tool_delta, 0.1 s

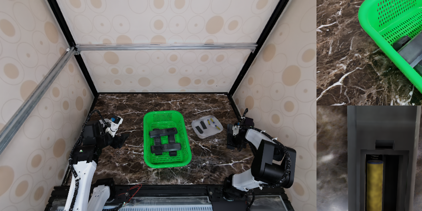R 467 839 399, 7 97 23, 96 0 -29, 6. L -185 655 373, 44 57 69, 84 1 -54, 74. Camera 881, 1 76 65, 100 -1 0

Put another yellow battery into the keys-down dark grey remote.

R512498481500502501499 L500500500500500500501
